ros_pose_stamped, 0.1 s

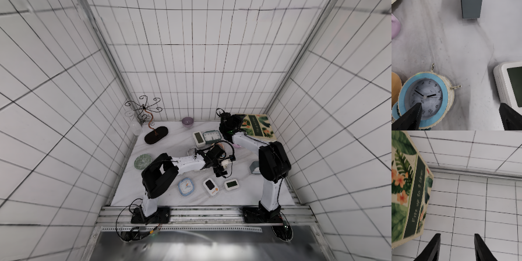R 508 -257 266, 58 -81 -4, 9 1 100, 41. L 253 -123 79, 11 -64 -76, -99 -12 -4, 91. Camera -54 60 800, 65 0 -76, 0 -100 0
right_pose: {position: {x: 0.5081, y: -0.2574, z: 0.2664}, orientation: {x: 0.677, y: 0.249, z: 0.187, w: 0.667}}
right_gripper: {position: 0.0413}
left_pose: {position: {x: 0.2527, y: -0.1234, z: 0.0788}, orientation: {x: 0.699, y: -0.627, z: 0.271, w: 0.212}}
left_gripper: {position: 0.0914}

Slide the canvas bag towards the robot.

right_pose: {position: {x: 0.5146, y: -0.2469, z: 0.2197}, orientation: {x: 0.674, y: 0.252, z: 0.177, w: 0.671}}
right_gripper: {position: 0.0406}
left_pose: {position: {x: 0.2561, y: -0.0810, z: 0.0980}, orientation: {x: 0.704, y: -0.640, z: 0.258, w: 0.165}}
left_gripper: {position: 0.0922}
